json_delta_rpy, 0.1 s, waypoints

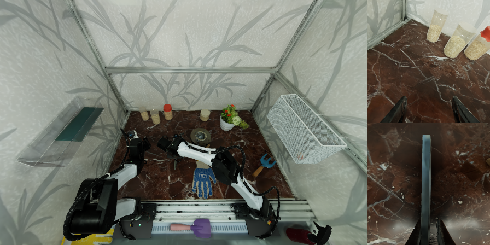R 317 106 29, 38 -3 -93, -1 -100 2, 18. L 370 330 114, 87 20 -45, 34 -90 27, 55. Camera -50 61 798, 64 0 -77, -1 -100 0

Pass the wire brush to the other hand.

{"right": {"position": {"x": 7.1, "y": 22.6, "z": 63.1}, "rotation": {"roll": 4.7, "pitch": 0.1, "yaw": 13.6}, "grip": 0.00}, "left": {"position": {"x": -12.5, "y": -52.5, "z": 57.6}, "rotation": {"roll": -26.6, "pitch": -3.3, "yaw": -1.7}}}
